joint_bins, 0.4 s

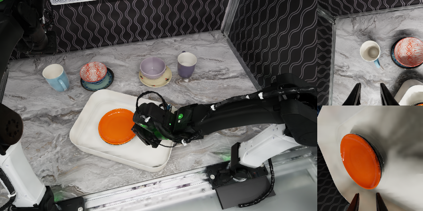R joints 64 81 40 -8 12 104, 190 2 94, 46 49 -74, -52 -52 -67, 24. L joints -14 112 120 -71 -18 -7, 460 252 260, 48 21 -85, 3 -97 -22, 31. Camera -128 1 723, 54 -13 -84, -23 -97 0

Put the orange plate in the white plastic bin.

131 94 126 93 130 130 69 128 128 128 128 128 128 88
